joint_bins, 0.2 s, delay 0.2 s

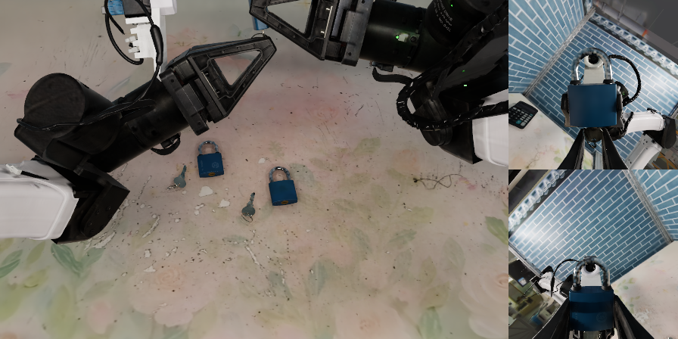R joints 25 86 54 52 -58 55, 303 -11 361, 11 98 17, 78 2 -62, 45. L joints -37 88 36 77 29 -54, 278 -7 330, 34 -86 37, -79 -5 61, 19. Camera -117 -12 716, 56 2 -83, 2 -100 -1

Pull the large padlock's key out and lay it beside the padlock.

128 129 131 127 127 128 0 127 129 126 130 126 128 37
